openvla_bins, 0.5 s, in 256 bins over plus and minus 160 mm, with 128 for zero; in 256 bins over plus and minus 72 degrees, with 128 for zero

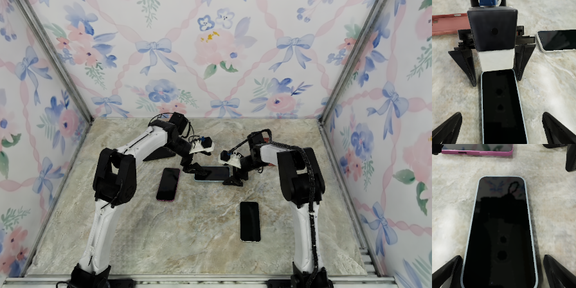R 40 120 1007, -77 39 51, 2 -78 62, 93. L -41 73 954, 74 52 42, -16 75 -64, 93. Camera 872, 0 -63 -78

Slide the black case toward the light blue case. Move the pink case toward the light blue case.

130 104 99 133 129 130 255 86 114 133 129 124 122 255
